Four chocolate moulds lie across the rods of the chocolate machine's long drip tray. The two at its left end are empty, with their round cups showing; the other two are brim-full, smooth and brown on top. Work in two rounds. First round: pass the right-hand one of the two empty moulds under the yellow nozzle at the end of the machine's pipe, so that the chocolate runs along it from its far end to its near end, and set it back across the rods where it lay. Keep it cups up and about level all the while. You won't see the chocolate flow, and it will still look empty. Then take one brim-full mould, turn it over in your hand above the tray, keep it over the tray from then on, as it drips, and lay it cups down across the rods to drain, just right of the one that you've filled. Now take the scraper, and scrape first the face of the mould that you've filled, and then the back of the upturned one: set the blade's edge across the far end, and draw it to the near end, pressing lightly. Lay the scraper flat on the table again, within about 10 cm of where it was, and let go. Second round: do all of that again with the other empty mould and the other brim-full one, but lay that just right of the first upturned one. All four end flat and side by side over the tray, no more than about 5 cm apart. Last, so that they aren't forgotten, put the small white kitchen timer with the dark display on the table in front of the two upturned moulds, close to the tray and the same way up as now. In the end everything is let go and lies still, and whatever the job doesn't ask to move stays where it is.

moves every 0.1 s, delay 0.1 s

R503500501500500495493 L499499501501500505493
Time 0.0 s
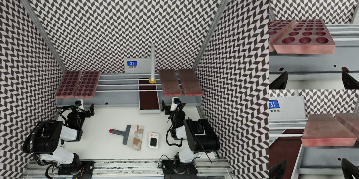C551 R557688374499510599600506500093 L408692372504515599600500496093

R506500501501500490493 L499499501501501510493
R513499503502499477500 L497497502502502523500
R519498505503499466500 L495493504504503534500
R524495507505497453500 L493490506506505547500
R525490510507495444500 L492487507508506557500
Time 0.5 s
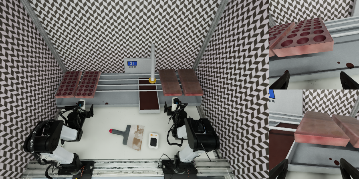C551 R562691374502512599599485500087 L408692372504516599598520493087

R526485512508494438500 L490483508510506563500
R525483513509493434500 L490480509511507566500
R524483512509493433500 L491477511511508567500
R524485511509492432500 L492476511512508567500
R521486510508493436500 L495479516511508561500
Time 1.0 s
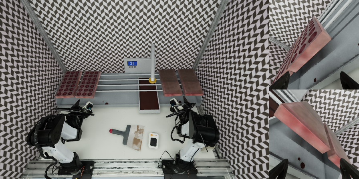C551 R576692377504507600565424503087 L404691374502513599559580489087

R518485509508493441500 L497483520510508554500
R511486508507493453500 L500486529509506541500
R507488506506494464500 L501488534508505530500
R502491504505496477500 L502492534506503518500
R499493503504497486500 L502495532505502511500
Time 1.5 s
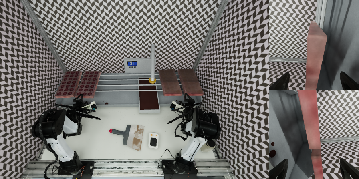C551 R585690380499501600512401501087 L403688384504507600508599493087

R498493502503498492500 L503497523503502506500
R499493502503498495500 L502500516502501503500
R500493502503499497500 L503499508
R500493502503499498500 L503500505
R501494502 L502499503
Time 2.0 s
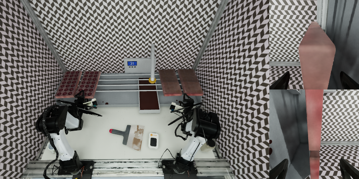C551 R585690380497500600504400500087 L402687391505504600502600496087

R501496502 L501499503
L501499503
L501499503
L501499503
L502499502
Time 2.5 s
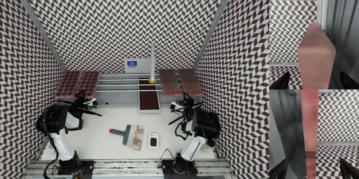C551 R585688381496498600502400498087 L402687391505504600501600496087

hold
hold
hold
hold
hold
L500499500500500500460
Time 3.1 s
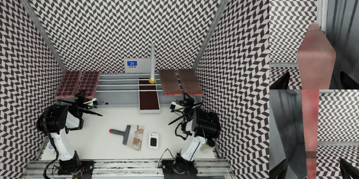C551 R585688381496498600502400498087 L403687392505504600501600496087

L499499500500500500460
L499499500500500500460
L499499500500500500460
L500500500500500500463
L500500499500500500478
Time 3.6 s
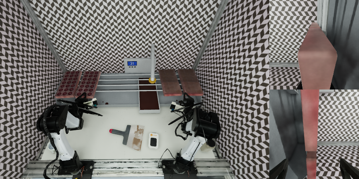C551 R585688381496498600502400498087 L403687392505504600501600496024

L500500499500500500478
L500500499500500500478
L500492500
L500483500501500500490
L500470499502500500490
L500459499504500500490
L500453500506500500490
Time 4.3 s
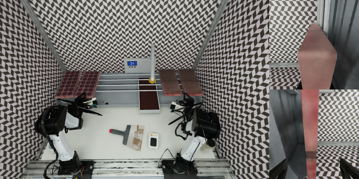C551 R585688381496498600502400498087 L403686392505506600501600493024

L500449501508500500490
L500453502510500500490
L500456502512500500490
L500459502513501500490
L500459502513501500490
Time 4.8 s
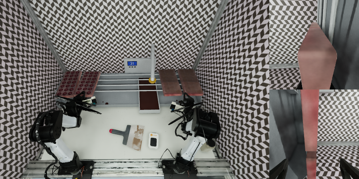C551 R585688381496498600502400498087 L403683391505512599501599488024

L501459502513501500490
L502459502513501500490
L501460502513501500490
L500463502513500500490
L500470501511500500490
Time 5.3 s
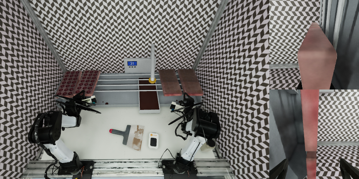C551 R585688381496498600502400498087 L403679392506509599501600491024

L500479500509500500490
L499487499506500501490
L500493499504500501490
L500497500
hold
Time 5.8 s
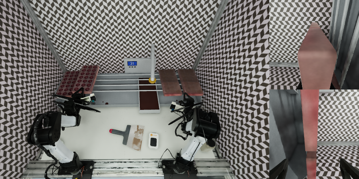C551 R585688381496498600503400498087 L403672392506500600501600500024

L499503500
L499504500
L500505500
L500505500
L500505500
L500505500
L500505500
L500505500
L506502495498501500490
L514500489498502500490
L531497475498506500490
L545494462498509500490
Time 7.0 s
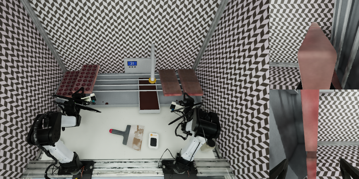C551 R585688381496498600503400498087 L405671391507499600501600501024

L558494452499512500490
L563496448499513500490
L565503446497513500490
L562509446495512500490
L559512447495510501490
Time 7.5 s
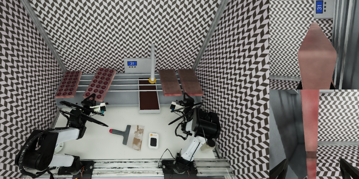C551 R585688381496498600503400498087 L433666371530496595502600504024

L557515448494508502490
L555516449494507502490
L553516450494507503490
L551515452495506503490
L551513453496505504490
